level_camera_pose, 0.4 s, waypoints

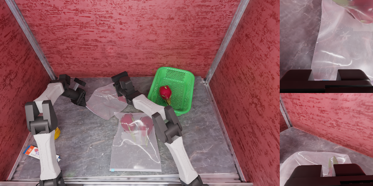R -135 779 675, -52 36 77, 83 -1 56, 0. L -356 858 602, 52 81 27, 73 -26 -63, 10. Camera 886, 1 77 64, 100 -1 0
R466695419448536577583499556000 L411715401552581527573474437010

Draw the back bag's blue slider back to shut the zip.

R467702417449542575583500556000 L407715404551581528574476438000
